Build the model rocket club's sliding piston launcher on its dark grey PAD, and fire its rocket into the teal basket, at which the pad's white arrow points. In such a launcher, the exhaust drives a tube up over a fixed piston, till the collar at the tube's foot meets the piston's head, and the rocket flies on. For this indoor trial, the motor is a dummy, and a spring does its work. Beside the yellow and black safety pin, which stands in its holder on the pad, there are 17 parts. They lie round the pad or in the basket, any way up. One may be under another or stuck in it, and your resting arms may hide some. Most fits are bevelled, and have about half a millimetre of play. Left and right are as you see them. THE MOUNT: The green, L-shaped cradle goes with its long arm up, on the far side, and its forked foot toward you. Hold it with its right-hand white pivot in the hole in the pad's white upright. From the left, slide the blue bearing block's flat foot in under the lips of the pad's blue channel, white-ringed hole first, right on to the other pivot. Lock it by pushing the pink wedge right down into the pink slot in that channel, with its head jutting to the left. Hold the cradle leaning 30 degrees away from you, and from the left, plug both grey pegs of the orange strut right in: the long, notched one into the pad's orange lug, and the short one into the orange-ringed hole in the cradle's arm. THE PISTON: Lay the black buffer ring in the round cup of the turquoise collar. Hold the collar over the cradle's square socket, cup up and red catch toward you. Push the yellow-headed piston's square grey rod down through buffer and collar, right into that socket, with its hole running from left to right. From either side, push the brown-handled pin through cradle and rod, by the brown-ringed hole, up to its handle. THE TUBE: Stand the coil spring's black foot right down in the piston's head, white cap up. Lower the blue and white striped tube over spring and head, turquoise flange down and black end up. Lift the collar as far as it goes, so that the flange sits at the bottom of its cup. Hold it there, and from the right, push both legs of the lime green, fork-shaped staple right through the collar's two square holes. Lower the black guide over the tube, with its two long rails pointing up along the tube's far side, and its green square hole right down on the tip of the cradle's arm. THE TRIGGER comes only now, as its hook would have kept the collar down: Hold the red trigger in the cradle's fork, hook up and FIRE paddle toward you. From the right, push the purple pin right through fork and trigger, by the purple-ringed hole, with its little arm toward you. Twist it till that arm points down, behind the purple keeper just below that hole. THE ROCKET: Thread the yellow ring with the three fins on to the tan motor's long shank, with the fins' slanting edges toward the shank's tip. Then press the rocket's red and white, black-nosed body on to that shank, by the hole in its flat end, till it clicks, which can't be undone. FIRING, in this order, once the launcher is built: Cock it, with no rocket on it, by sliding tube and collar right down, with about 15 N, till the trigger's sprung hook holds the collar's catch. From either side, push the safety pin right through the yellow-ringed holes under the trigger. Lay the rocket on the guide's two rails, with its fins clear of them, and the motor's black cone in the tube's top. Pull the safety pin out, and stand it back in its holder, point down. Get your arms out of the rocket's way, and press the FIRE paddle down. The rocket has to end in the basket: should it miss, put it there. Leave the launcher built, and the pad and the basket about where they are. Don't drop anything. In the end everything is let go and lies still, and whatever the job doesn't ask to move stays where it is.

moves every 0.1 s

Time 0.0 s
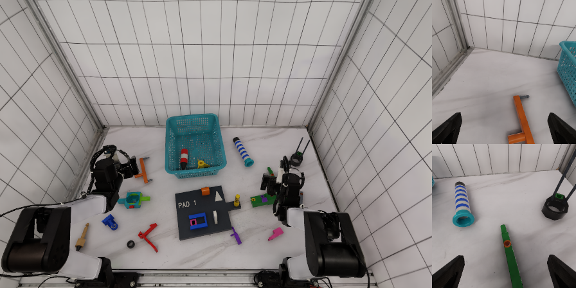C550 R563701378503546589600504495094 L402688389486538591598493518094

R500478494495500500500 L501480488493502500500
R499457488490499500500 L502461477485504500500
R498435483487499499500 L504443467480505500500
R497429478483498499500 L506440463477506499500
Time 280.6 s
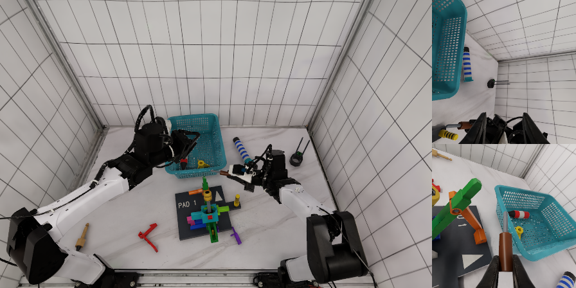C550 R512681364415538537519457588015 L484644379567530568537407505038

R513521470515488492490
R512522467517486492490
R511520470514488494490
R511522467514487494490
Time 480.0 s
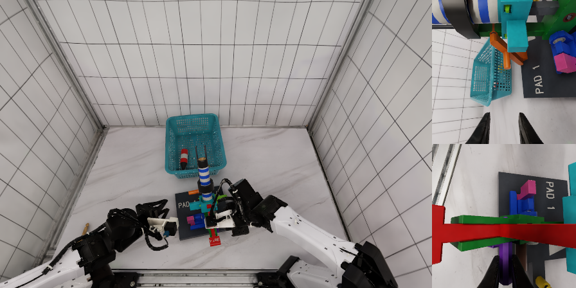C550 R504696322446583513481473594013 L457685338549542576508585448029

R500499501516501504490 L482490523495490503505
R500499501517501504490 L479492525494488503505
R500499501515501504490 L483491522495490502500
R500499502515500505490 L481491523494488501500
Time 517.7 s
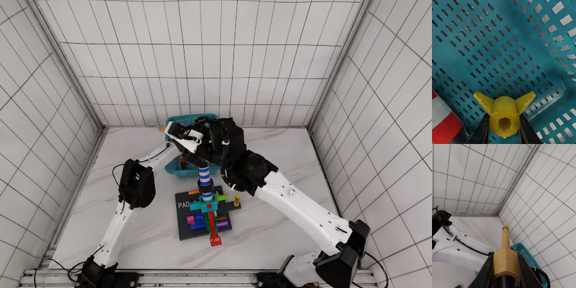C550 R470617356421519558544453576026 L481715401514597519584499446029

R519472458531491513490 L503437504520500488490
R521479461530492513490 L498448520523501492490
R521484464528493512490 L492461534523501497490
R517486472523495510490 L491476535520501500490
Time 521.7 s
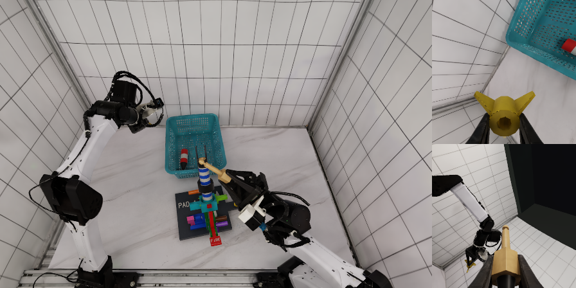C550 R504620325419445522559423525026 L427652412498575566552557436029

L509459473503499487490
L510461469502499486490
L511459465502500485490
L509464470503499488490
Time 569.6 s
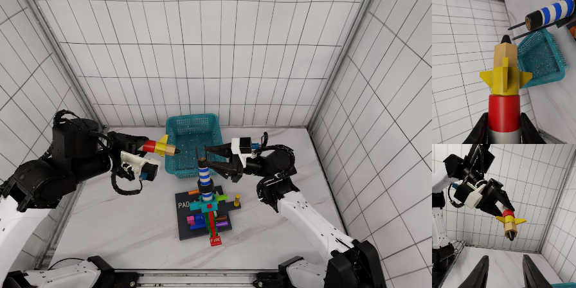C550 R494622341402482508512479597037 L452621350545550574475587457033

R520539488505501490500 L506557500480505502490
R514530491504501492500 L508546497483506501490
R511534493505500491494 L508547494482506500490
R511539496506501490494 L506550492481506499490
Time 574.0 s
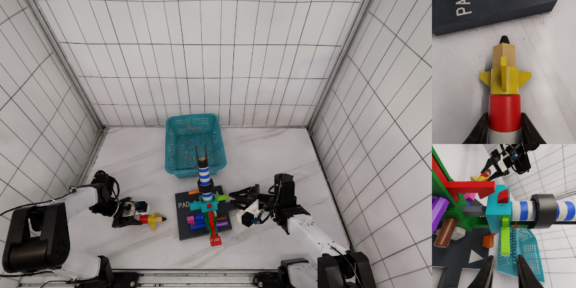C550 R512683340407525526490413549026 L429717335556583502500502400033

L512497482492502492490
L509497489495501494490
L506497493497501497490
L503498496
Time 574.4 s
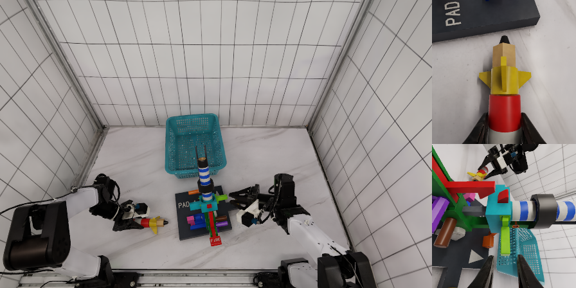C550 R512683340407525526490413549026 L431716331560580497500497400033

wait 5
L499500502
L499500502
L499500502
L498500502
L498500502
L498500502
L498500502
L499500502
L499500502
L499500502
L499503502502499500490
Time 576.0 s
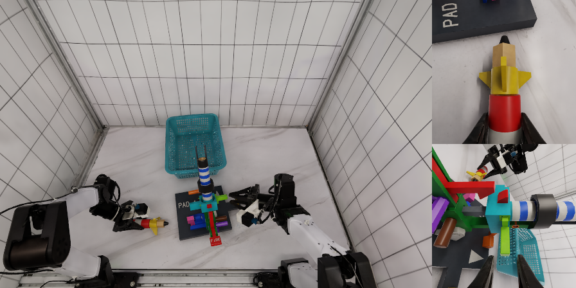C550 R512683340407525526490413549026 L432716331561579496499496400033

L499505502503499500490
L499507501504499499490
L500509498504500499490
L500509498504500498490
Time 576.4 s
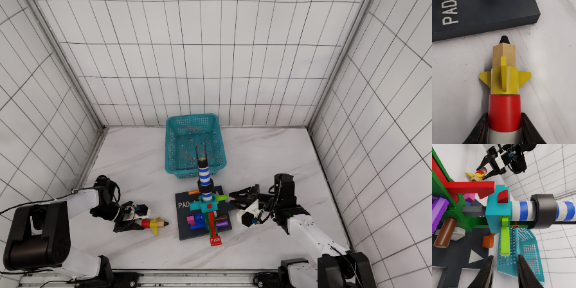C550 R512683340407525526490413549026 L432718331560580499499499400033

L501508500504500498490
L501505500504499498490
L502503500502499498490
L502502499
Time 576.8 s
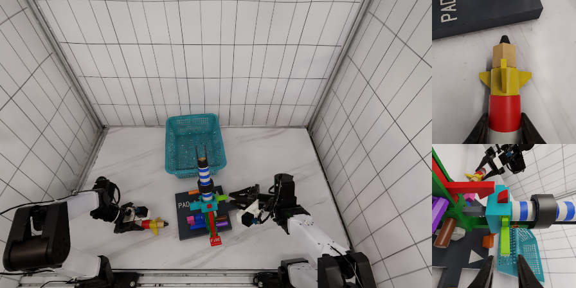C550 R512683340407525526490413549026 L431719331560580501499502400033

L502502499
L502502499
L502502499
L502502498
L501502498
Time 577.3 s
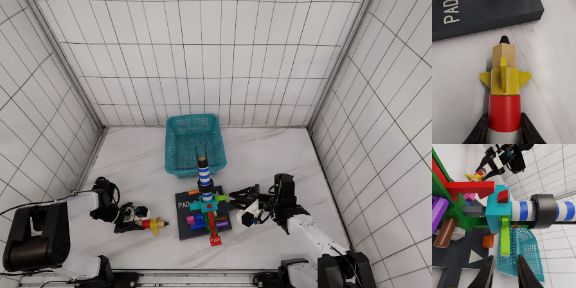C550 R512683340407525526490413549026 L432719331561579502500503400033

L501502498
L501502498
L501502498
L500502499500500500524
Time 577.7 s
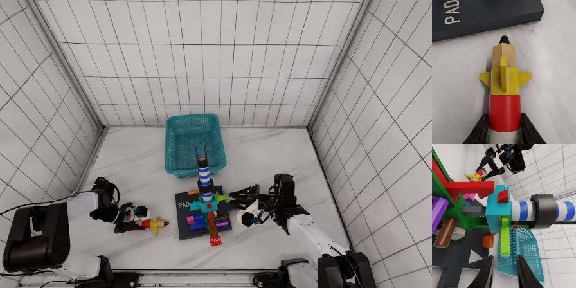C550 R512683340407525526490413549026 L432719332562579503500503400036

L498501501501500501524
L490490501500500501517
L481478501
L482464507500497500494
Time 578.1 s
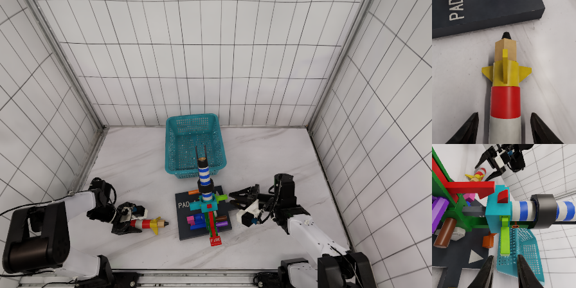C550 R512683340407525526490413549026 L428717333562579505503504400055

L488454511501495499494
L509457511499494496489
L524464511496492492493
L534471511493490490500
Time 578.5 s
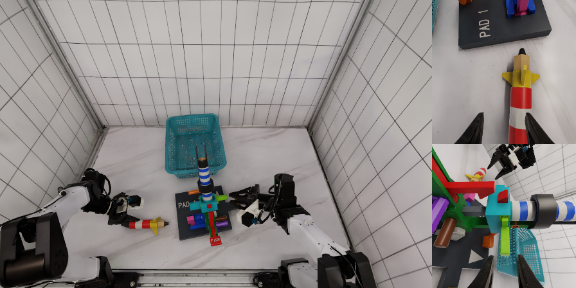C550 R512683340407525526490413549026 L430706337563577509507506400044

L539472512493490488493
L539469515495489487493
L539467517496489486500
L541466515495489485493
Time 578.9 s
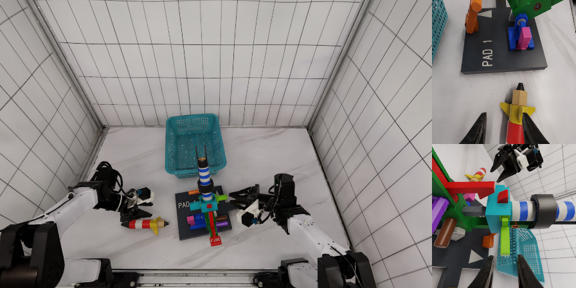C550 R512683340407525526490413549026 L442700338571570509514498401036

L542467513493490484493
L540469511493491484500
L541471508491491483500
L542472506490491482500
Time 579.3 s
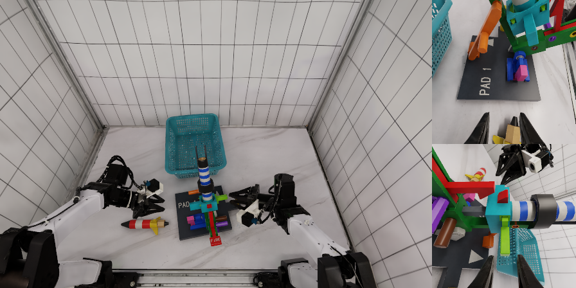C550 R512683340407525526490413549026 L453694340579561508519489402031

L534477504492493485500
L532479505491493484500
L530481506491492483500
L526483506493493485500
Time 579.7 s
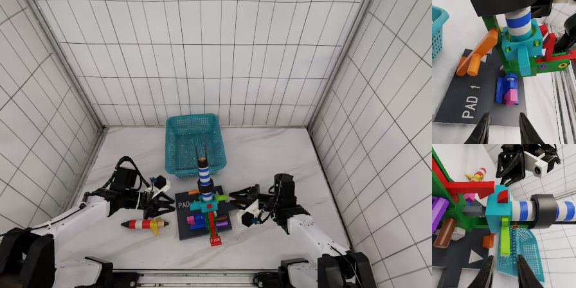C550 R512683340407525526490413549026 L463691338586551506522474406031

L525483505493494485500
L522480508495494485500
L521482507495494485500
L515484507498495489500
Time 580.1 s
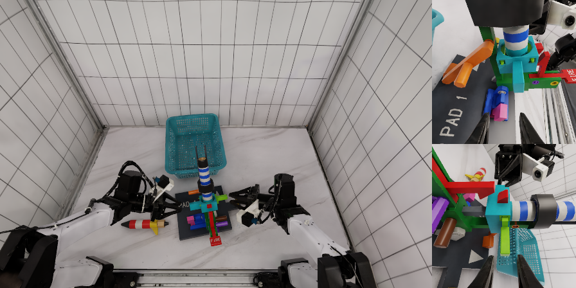C550 R512683340407525526490413549026 L470690337592540506523460411031

L512484507499496490500
L511484506499497491500
L511486503498498491500
L511487501498499492500
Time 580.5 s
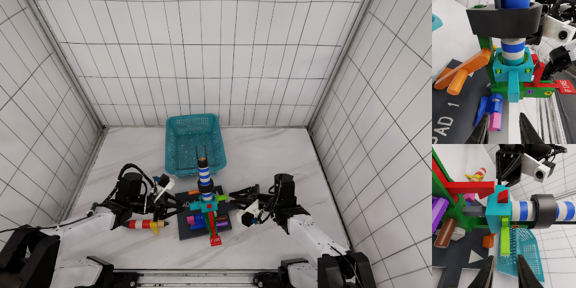C550 R512683340407525526490413549026 L473688336594533506522454414031

L511488501498498492500
L510489501498498493500
L508490503500498494500
L505490506502499496500
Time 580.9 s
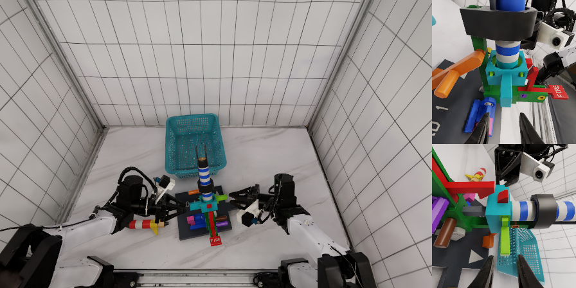C550 R512683340407525526490413549026 L474687335596528506520448417031

L504491507503499497500
L503492506503499498500
L503493506504499498500
L503494506504499499500
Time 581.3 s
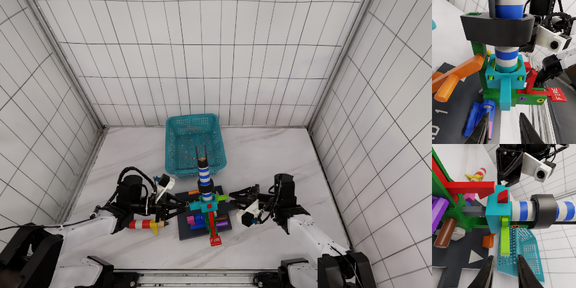C550 R512683340407525526490413549026 L475686335596527506519449416031

L502496505503499499500
L501497504
L501498504
L500498503
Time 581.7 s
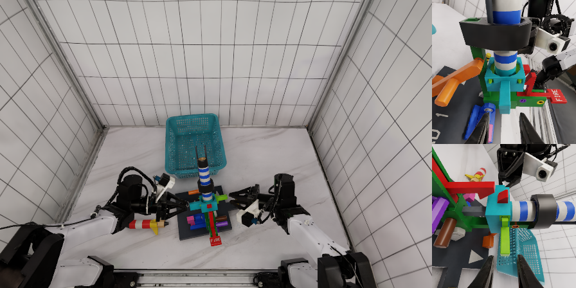C550 R512683340407525526490413549026 L475685336596526506519450416031

L500499502
L500499502
hold
hold
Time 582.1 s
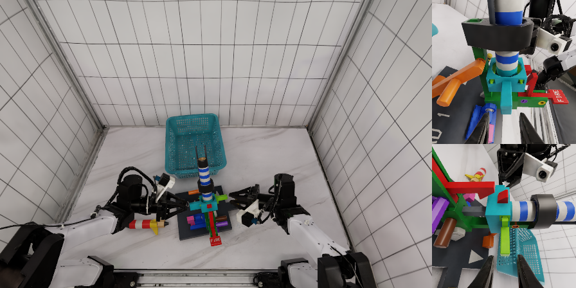C550 R512683340407525526490413549026 L475685336596526507520450416031

hold
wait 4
R494501501 L507502499499501499500
R490502503499499499500 L512503499498502498500
R487503504 L515503500498502498500
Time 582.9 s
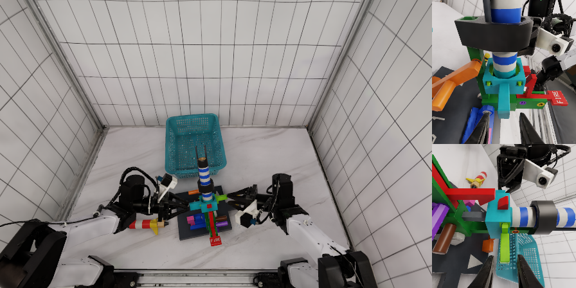C550 R510682339406525523489413549026 L478686335597526505518449416031

R492505508 L511502502
R494503510500504499500 L509498504
R494502511501504499500 L508498504502499498500
R493503511501504499500 L509499504
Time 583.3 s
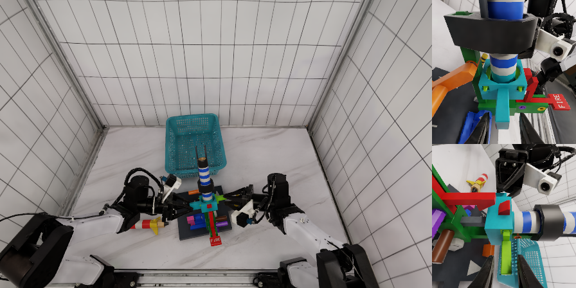C550 R508683339406525522489414549026 L480686335597525504517448416031

R494504510500504499500 L508500504
R495504510500504499500 L508500504
R495504510500504499500 L508500504
R497504509500504499500 L505500504
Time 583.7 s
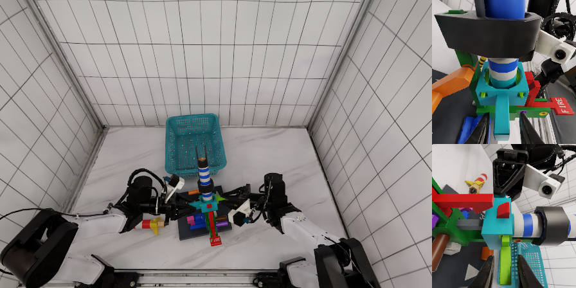C550 R505683340406525522489414550026 L483687336597525504517448416031

R499504508500504498500 L503500503
R501503508501504499500 L501499503
R501503507500503499500 L500499503
R501503506500503499500 L500500502
